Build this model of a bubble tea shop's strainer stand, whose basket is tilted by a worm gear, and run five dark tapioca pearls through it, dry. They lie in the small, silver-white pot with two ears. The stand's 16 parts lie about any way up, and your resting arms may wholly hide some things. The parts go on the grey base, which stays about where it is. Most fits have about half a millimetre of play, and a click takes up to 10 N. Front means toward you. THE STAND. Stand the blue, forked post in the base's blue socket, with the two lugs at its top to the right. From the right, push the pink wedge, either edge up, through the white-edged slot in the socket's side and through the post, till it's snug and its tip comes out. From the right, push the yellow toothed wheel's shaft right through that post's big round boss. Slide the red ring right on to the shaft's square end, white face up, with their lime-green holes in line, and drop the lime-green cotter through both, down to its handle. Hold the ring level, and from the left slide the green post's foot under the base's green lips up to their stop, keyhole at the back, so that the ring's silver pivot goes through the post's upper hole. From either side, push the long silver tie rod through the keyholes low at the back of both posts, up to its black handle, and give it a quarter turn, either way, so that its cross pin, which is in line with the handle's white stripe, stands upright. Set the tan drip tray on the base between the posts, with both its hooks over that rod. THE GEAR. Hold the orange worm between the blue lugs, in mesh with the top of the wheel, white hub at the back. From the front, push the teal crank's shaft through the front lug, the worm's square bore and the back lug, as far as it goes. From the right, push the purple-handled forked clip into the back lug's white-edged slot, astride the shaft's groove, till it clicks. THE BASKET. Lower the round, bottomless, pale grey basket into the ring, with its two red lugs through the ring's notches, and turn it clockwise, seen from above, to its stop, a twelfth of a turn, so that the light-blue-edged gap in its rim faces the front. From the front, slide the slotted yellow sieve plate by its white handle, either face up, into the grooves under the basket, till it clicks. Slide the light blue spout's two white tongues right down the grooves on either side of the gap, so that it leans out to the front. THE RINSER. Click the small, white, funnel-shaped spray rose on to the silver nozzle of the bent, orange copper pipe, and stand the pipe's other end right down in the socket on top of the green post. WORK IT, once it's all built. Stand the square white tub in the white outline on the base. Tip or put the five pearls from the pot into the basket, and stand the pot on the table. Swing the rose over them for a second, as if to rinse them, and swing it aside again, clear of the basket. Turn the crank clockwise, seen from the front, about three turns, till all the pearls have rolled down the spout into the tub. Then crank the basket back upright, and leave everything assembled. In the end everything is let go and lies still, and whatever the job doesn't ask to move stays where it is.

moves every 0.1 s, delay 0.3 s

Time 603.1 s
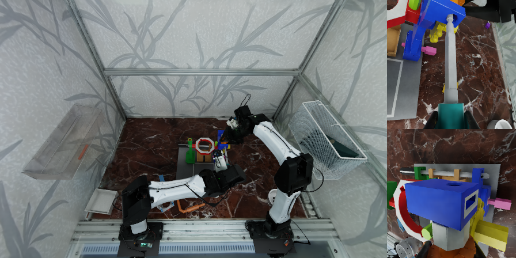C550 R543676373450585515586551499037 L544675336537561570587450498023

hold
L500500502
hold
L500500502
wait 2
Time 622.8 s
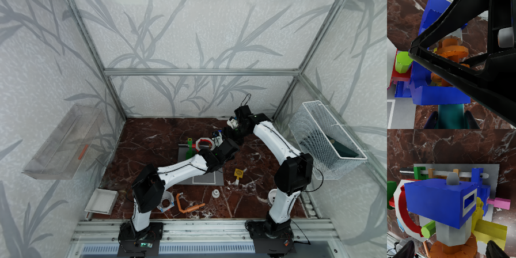C550 R544675373450586514586550498071 L545674361537563568586450499023

R522485523511501493500 L500503506
R523490534513503491500 L500503506
R524493540514504490500 L500503506
R524494544515505489500 L500503506
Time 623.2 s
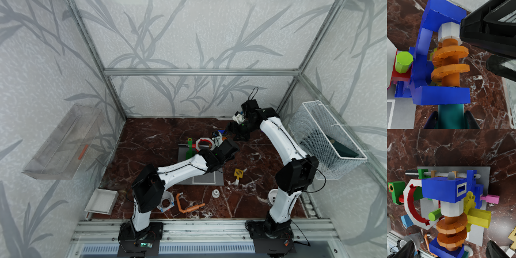C550 R550666375452586519587549498071 L545674361537563568586450499023

R524495547516505489500 L500503506
R525496548517506489500 L501503506
R525496548517506489500 L500503506
R526500549517507490500 L500503506
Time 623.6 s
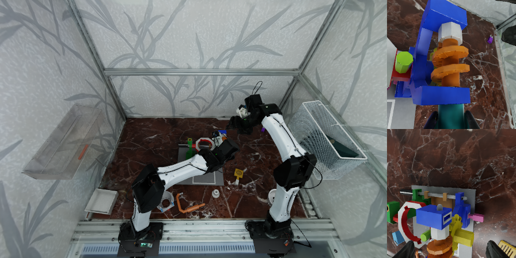C550 R556664385459586530590543500071 L545674361537563568586450499023

R525503550518507490500 L500503505
R523504545516506491500 L501503505
R524508544516507490500 L500503506
R525514544515507490500 L500503506
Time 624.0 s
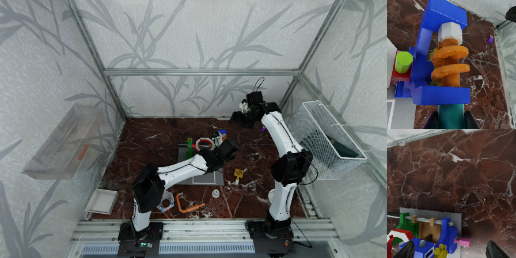C550 R562665398468584543593536499071 L545674361537563568586450499023

R526517542514507490500 L500503506
R529520542515508490500 L500503505
R531520541516509490500 L501503505
R531519540516509490500 L500503505
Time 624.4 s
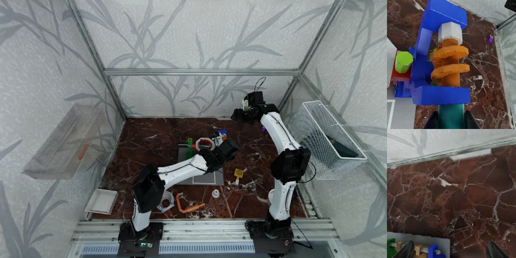C550 R568668409476580555595530498071 L545674361537563568586450499023

R533517539517510489500 L500503506
R535518537518511489500 L500503505
R536518534517511489500 L500502505
R539518531518512488500 L500503505
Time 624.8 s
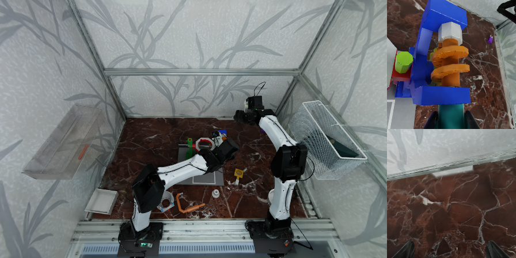C550 R574676417485576563597524494071 L545674361537563568586449499023

R541517529518513488500 L500503506
R542516525518514488500 L500503505
R543515520518514488500 L500503506
R545514515518515488500 L500503506
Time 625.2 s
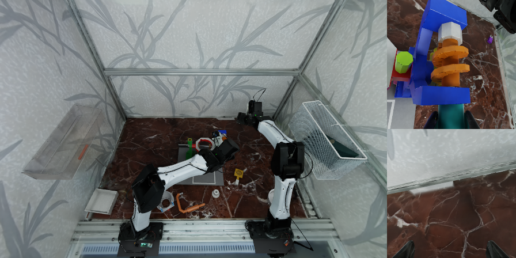C550 R583684425497569572598517487071 L545674361537563568586449499023

R543512511518515489500 L500503505
R544510506518515489500 L500503505
R544509501518516488500 L500503505
R542506497517515489500 L500503506
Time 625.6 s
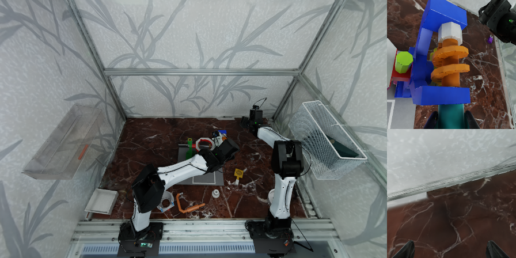C550 R596695428514559579597510476071 L545674361537563568586449499023

R541506492516516489500 L500503505
R540507487515515490500 L500503505
R539508484513515490500 L500503505
R536511486510513492500 L500503506
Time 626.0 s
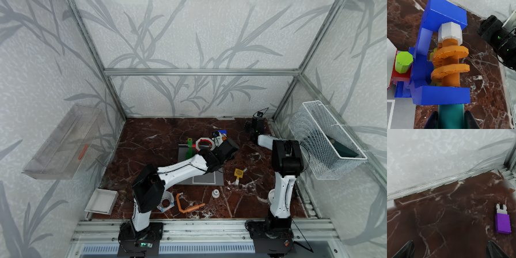C550 R607703427528549582594505465071 L545674361537563568586449499023

R531511488507511493500 L500503505
R524508491506509495500 L500503505
R517508497503506496500 L500503505
R513508503502503497500 L500503506
